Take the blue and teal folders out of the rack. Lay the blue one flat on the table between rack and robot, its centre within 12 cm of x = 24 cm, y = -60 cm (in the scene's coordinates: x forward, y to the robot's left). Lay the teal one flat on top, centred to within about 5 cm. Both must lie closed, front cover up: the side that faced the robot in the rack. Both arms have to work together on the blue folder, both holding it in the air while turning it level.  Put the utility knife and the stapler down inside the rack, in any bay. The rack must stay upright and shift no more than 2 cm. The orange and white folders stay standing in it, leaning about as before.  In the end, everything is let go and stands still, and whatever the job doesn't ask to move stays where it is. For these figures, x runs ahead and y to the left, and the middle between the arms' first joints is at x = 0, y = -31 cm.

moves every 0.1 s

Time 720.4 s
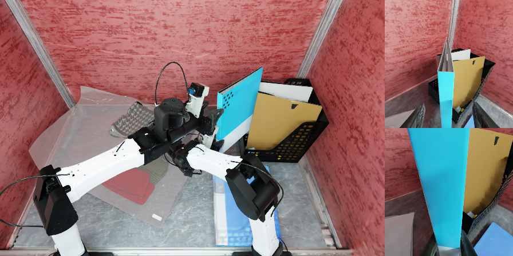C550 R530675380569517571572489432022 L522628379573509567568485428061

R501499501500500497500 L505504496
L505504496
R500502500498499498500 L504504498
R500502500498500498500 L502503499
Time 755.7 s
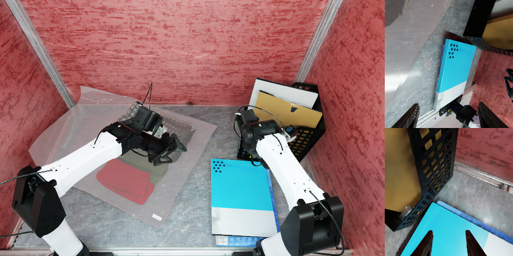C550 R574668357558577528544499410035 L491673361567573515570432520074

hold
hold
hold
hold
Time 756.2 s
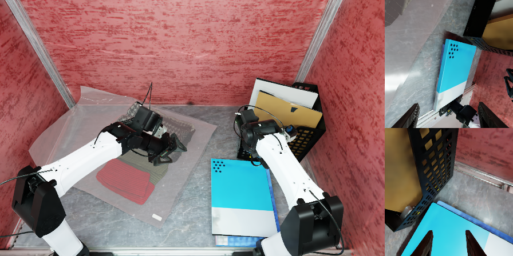C550 R574668357558577528544499410035 L491673361567573515570432520074

done
